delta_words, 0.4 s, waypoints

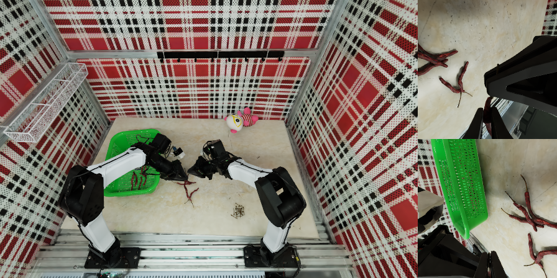R -85 757 445, -82 56 12, 55 83 -9, 2. L -110 757 411, 69 71 -13, 70 -70 -14, 8. Camera 878, 0 77 64, 100 0 0

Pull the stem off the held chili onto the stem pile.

R right 123 down 4 near 56 ccw 5 tipright 10 close 2 L left 78 up 11 away 32 tipaway 1 ccw 4 tipleft 13 close 3
